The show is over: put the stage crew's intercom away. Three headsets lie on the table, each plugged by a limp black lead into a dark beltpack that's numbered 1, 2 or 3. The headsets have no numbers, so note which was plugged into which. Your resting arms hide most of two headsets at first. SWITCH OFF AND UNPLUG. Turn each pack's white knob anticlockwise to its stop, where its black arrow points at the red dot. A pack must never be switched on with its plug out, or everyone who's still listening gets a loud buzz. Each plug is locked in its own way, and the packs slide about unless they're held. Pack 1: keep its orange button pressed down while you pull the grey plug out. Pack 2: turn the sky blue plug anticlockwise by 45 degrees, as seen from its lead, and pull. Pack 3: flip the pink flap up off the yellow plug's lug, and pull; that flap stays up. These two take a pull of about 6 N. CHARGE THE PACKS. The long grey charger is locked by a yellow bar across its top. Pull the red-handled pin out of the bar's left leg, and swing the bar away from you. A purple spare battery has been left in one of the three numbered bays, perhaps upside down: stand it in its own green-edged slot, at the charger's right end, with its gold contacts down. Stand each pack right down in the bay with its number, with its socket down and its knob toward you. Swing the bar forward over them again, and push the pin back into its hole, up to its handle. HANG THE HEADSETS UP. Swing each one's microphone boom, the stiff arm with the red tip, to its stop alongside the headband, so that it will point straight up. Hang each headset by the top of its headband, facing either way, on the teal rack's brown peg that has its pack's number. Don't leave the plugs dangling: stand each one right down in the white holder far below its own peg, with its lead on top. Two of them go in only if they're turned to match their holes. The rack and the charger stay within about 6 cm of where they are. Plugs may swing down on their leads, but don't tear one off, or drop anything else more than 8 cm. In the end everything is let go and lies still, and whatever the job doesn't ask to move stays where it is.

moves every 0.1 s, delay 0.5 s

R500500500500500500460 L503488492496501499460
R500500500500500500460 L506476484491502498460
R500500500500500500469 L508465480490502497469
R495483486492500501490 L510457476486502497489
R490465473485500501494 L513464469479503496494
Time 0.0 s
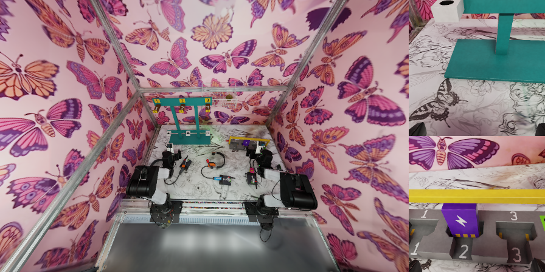C551 R590691372502534594600507495091 L430699375490537592600505508091

R487446463480501501500 L514468460473503496500
R486444459475501501500 L512470455470503496500
R488466450466502500500 L513473451469504496500
R489485443459502499500 L513474448468504497500
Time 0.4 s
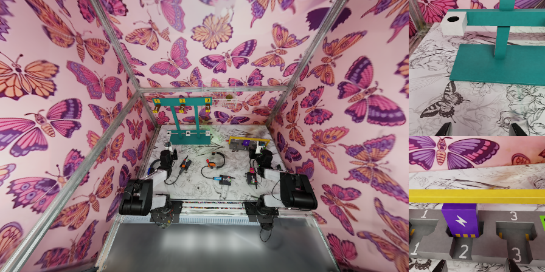C551 R589692371502537593600507495043 L430685371491540591600504508042

R490486438458501497500 L514471446469504497500
R491477436461500496500 L514467446470504497500
R492472436463499494500 L512467446470503498500
R493472435464498492500 L511469445470503498500
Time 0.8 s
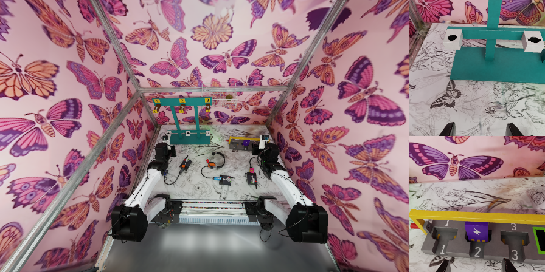C551 R584664364500544590600507496042 L434667364495555583600503504042

R498488448471500493500 L507485455476502499500
R504503461479502495500 L503500466482501499500
R508515472485503496500 L501511475487500500500
R506510483491502497500 L501508485492500500500
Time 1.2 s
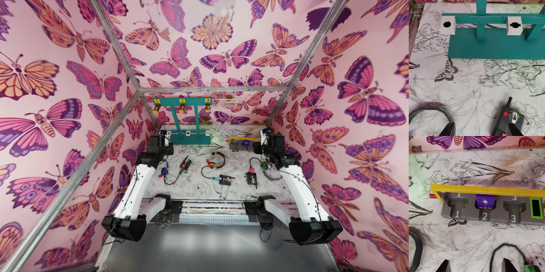C551 R578650352498569573600505498042 L438651353500572569600501499042

R504504490496502498500 L502501492497500499500
R503501494497502499500 L502498495
R502500497 L502497497
R501498499 L501496499
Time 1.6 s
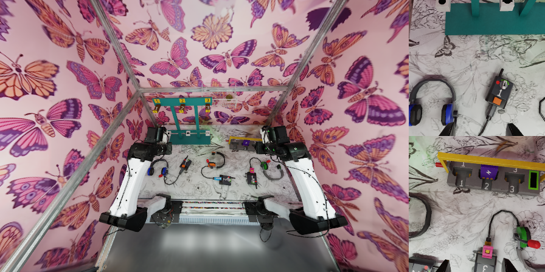C551 R576646341500582557600501499042 L439647344500583555600501497042

R500497500 L501496500
R500496501 L500497500
R500497501
R500497501
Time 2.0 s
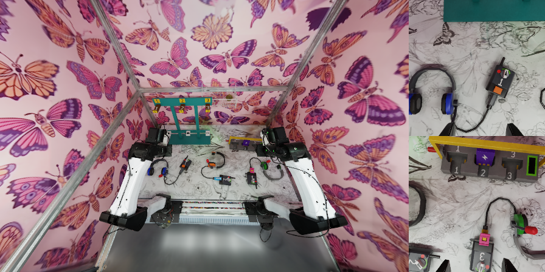C551 R577648339502585552600499498042 L439648342500585552600501497042

R500498501
hold
hold
hold
